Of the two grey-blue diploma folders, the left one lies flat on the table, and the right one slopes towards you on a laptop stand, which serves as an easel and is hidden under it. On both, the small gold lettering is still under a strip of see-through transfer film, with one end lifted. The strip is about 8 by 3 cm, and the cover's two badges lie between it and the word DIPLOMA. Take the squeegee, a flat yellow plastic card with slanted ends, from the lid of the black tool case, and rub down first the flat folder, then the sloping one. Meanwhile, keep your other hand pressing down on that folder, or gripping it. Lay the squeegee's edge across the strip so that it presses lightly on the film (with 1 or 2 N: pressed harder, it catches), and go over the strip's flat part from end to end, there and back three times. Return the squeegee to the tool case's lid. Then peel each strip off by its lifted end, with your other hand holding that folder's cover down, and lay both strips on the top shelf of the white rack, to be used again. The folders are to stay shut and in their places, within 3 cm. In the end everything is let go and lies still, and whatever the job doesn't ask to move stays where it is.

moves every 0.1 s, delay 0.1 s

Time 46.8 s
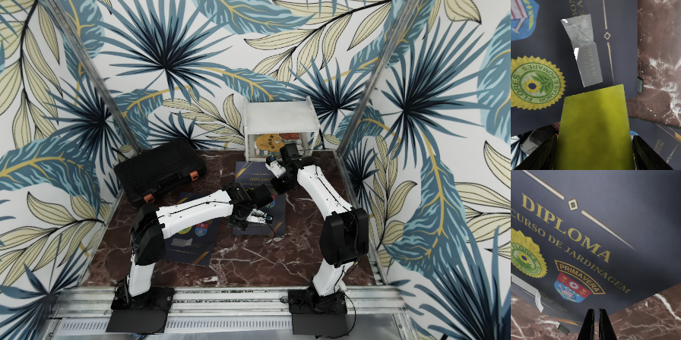C551 R526685373478593531582500557007 L489691346493593536480534408068

R504528502 L500504501501500500490
R505522502 L500507501502500500490
R505516502 L500511502503500500490
R505513501 L498515502504500501490
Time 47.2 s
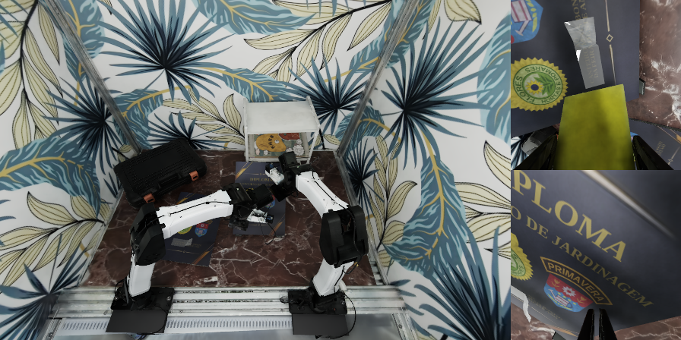C551 R527694371479593529581500558007 L490691346493593537480535408068

R506510500 L499514502504500500490
R507508499 L499511502505500499490
R507504500 L500506502504500499490
R506501501502502501500 L500503502504500499490
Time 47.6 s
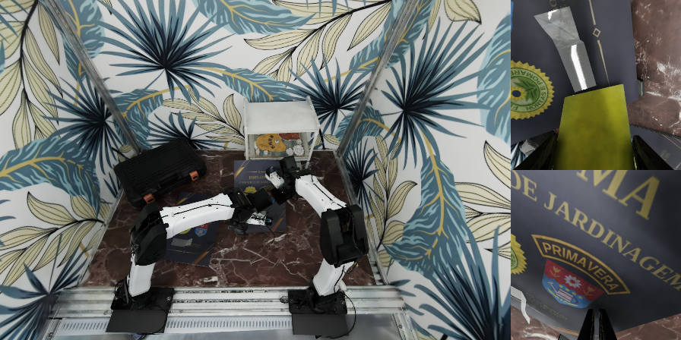C551 R527698371478593529581501558007 L489697347492592539480537409068

R505498501502502501500 L500498502503500499490
R505497501
R504497500 L498499499
R504497500 L498499498
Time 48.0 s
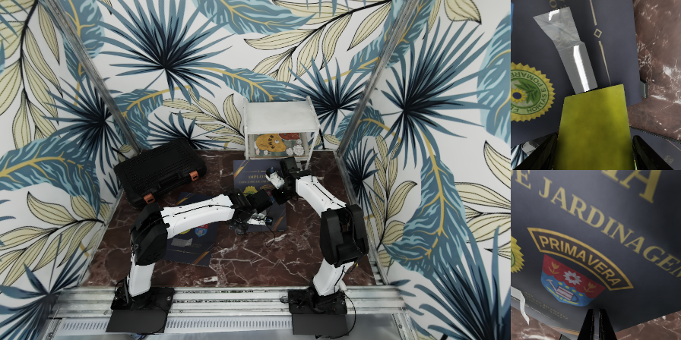C551 R528699371478593529581501558007 L489697348493591541480539410068

R504497500 L498499498
R504497500 L498499498
R503496500 L498498498
R501496501 L500496499
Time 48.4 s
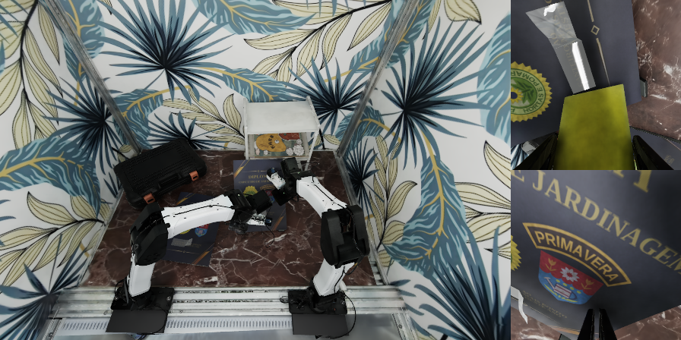C551 R529699371478593530582501558007 L489698348492591541480539410068

R500497501 L501495499
L501496499
L501498499
hold
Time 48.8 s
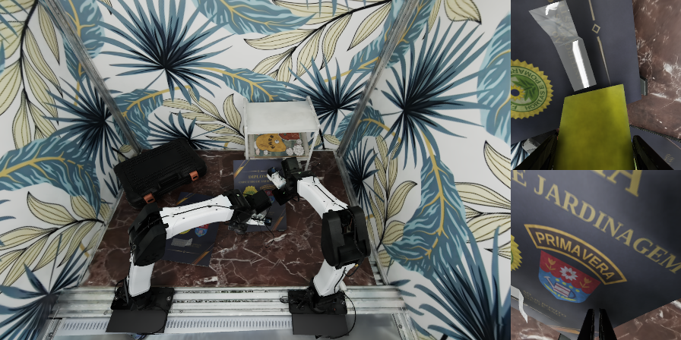C551 R529698371478592531582500557007 L488697348492591541480539410068

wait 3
R501499498500501501500
R502498496499502503500
R505497490497504508500
R508496486494506513500
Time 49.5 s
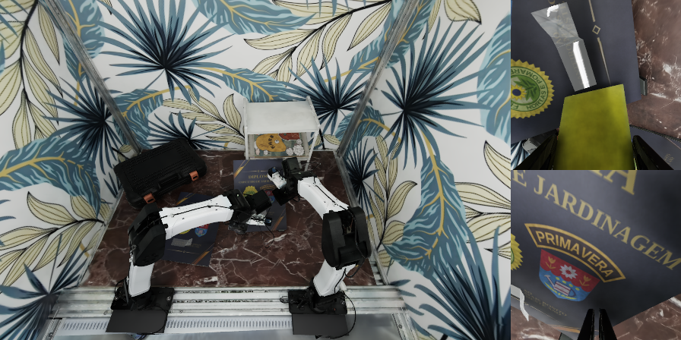C551 R529698371477592531583501556007 L489697348493591541480539410068

R509500476490510522500
R508503469487512529500
R504512461484514535500
R499515461484515539500
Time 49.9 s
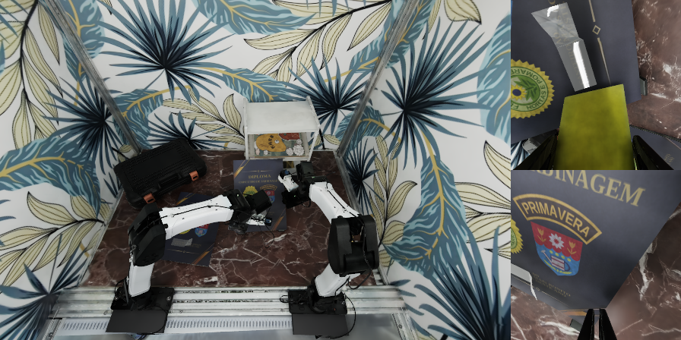C551 R535698364463589528587522544007 L489697348493591542480539410068

R493518462486513538500
R490518464489511535500
R486516471494508527500
R485514476497505521500
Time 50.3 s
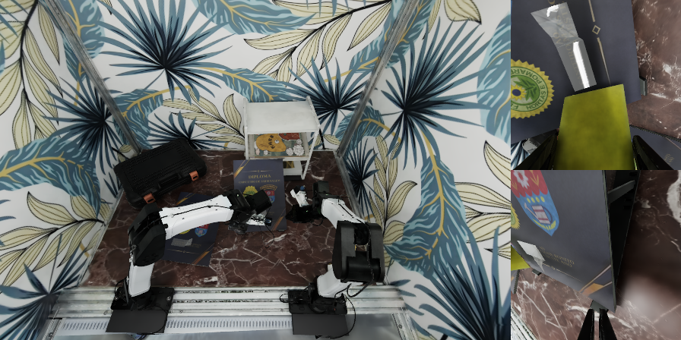C551 R537707350440577522580556521007 L489697348493591541480539410068

R486511483500503515500
R488509488502501511500
R492505493502501507500
R494503496502500505500
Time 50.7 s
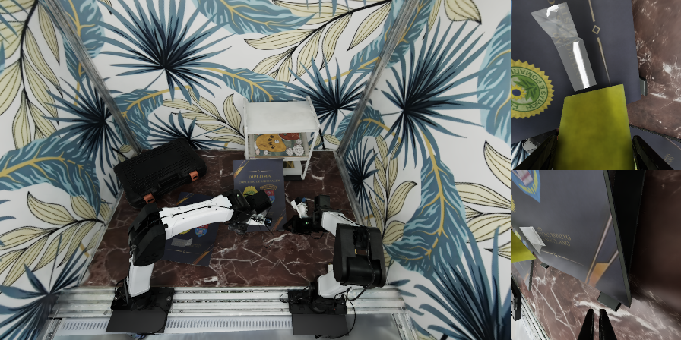C551 R534712343432569523573567516007 L489697348493591541480539410068

R495500499502500504500
R496500499501499503500
R497499499500499503500
R497499498
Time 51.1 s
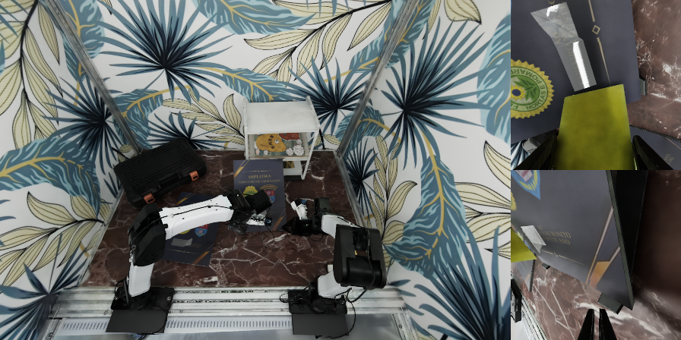C551 R533713343430568525572568517007 L489697348493591541480539410068

R497499498
R497499498
R498500498
R498501499
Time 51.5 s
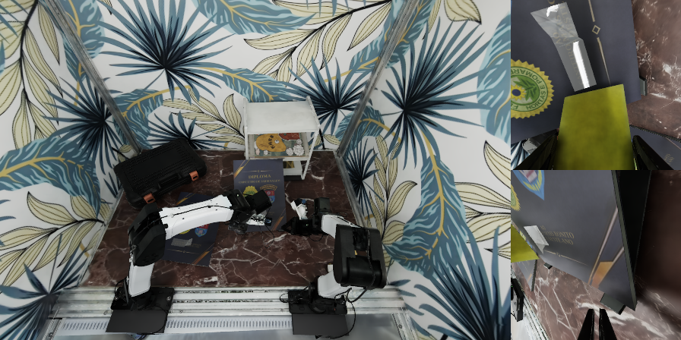C551 R533712343429566525571569517007 L489697348493591541480539410068

R499501499
R500502499
R500502499
R500502499
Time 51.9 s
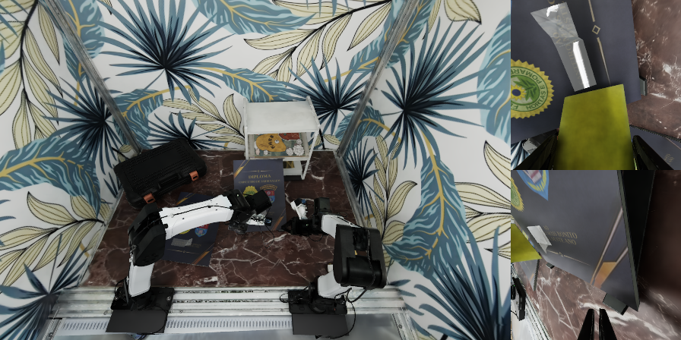C551 R533712343429566524570569517007 L489697348493591541480539410068

hold
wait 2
R500502501
R499504501
R497508503
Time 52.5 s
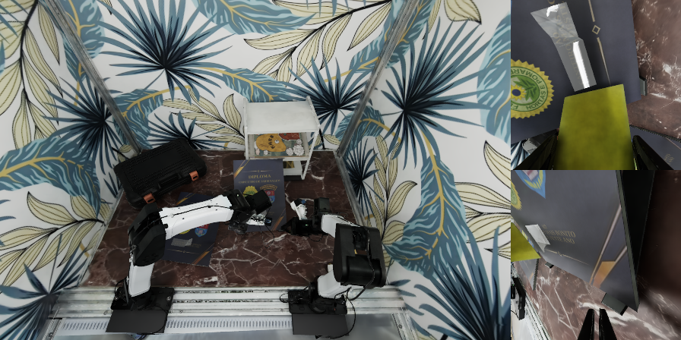C551 R532712342429566524570570517007 L489697348493591541480539410068

R496511505
R497513503
R498513500
R499511496
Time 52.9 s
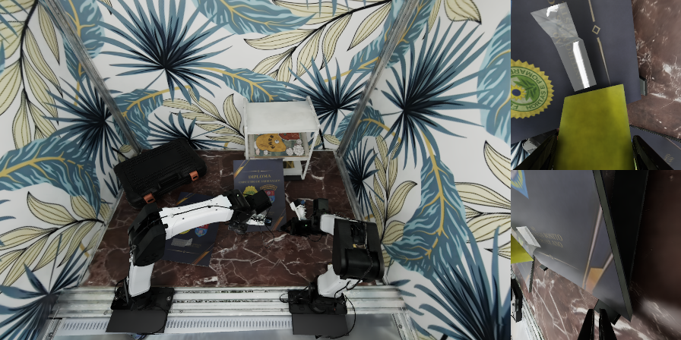C551 R532715343428566524570570517007 L489697348493591541480539410068

R500510494
R500511490
R500511488
R500511485
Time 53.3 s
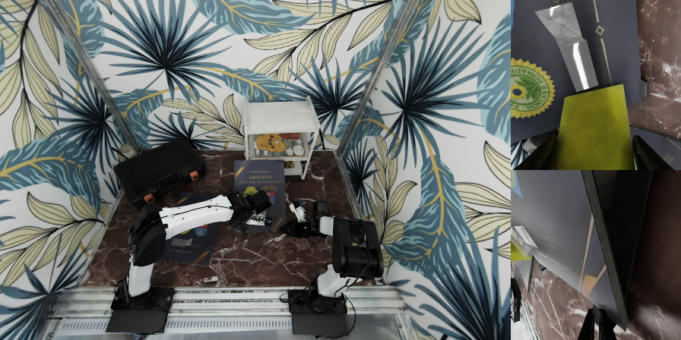C551 R532717343427564525568571519007 L489697348493591541480539410068

R500511483497501497500
R500511482497501496500
R500510482496502495500
R500510482496502495500
